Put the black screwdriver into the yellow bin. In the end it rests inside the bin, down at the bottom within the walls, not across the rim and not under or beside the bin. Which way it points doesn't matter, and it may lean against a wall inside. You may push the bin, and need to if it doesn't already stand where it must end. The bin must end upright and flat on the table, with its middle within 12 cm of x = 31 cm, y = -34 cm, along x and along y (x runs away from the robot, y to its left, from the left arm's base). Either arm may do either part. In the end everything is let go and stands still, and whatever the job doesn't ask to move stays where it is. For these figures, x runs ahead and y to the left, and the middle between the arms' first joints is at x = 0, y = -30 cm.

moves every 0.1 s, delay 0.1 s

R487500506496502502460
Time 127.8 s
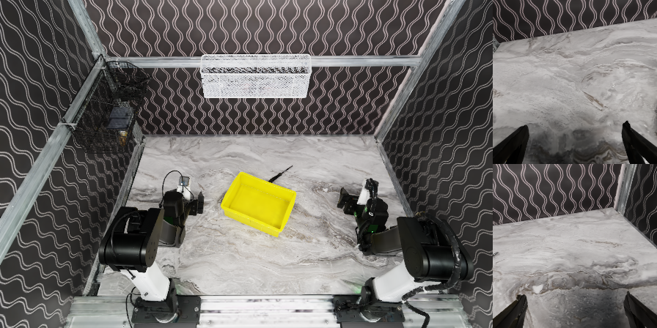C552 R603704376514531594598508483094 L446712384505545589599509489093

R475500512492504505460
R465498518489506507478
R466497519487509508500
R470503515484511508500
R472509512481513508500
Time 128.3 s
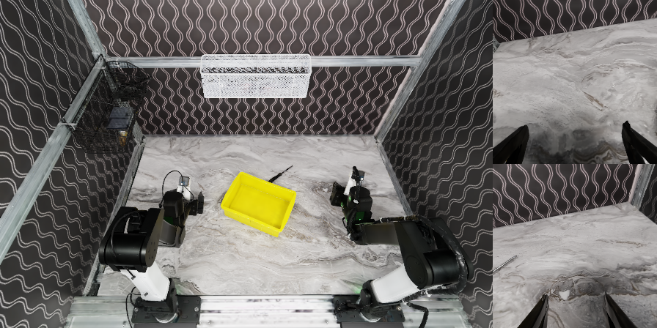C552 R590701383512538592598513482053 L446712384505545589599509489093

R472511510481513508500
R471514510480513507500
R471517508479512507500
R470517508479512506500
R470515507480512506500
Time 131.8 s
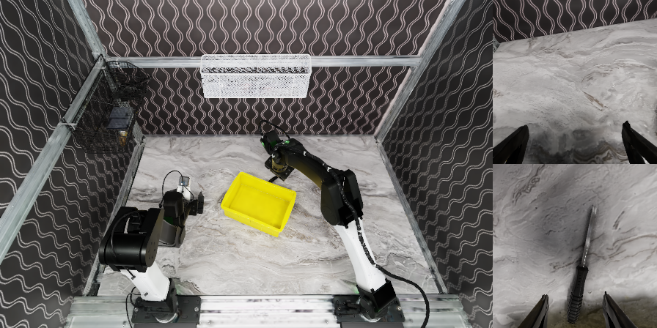C552 R535714409510593536575517436053 L446712384505545589599509489093

hold
hold
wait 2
R497512499495499504500
R494524498490499508500
R495529499490499508500
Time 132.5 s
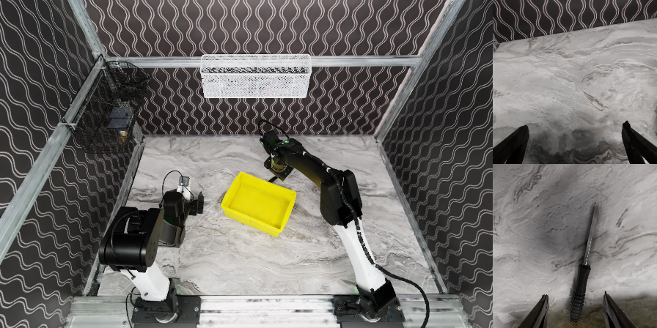C552 R534715409508593535575517437053 L446712384505545589599509489093

R497529498491499507500
R502517498495500504500
R503505501498500503500
R503502501
R503502500
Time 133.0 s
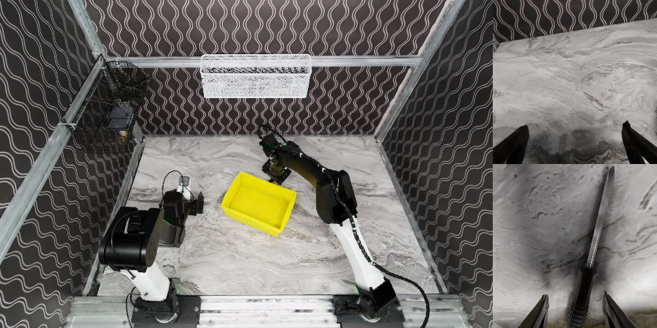C552 R532722408502596527575516436053 L446712384505545589599509489093

R503502500
R503502500
R503502500499500501460
R503502500499500500460
R503502500500500500467
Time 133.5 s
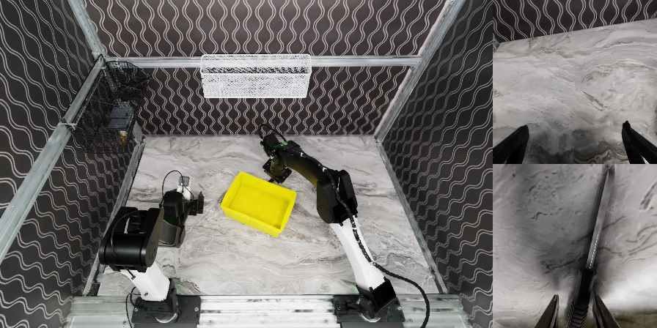C552 R532722409501596527575517436025 L446712384505545589599509489093

R502502499500500499485
R501502498500500499486
R501501497499500499486
R501502497499500499486
R502487497
R501471497500499499490
R501457497499491498490
R500443499499483497490
